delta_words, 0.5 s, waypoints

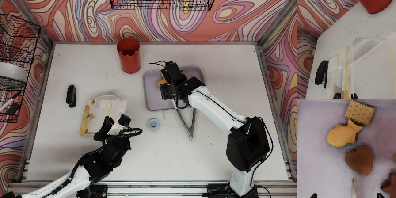R 92 816 393, -12 89 44, 97 2 23, 60. L -162 767 240, -21 33 92, 74 67 -7, 12. Camera 906, 0 92 39, 100 0 0

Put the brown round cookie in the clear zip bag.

R right 11 down 38 away 30 cw 3 tipright 2 open 1 L tipaway 0 close 12
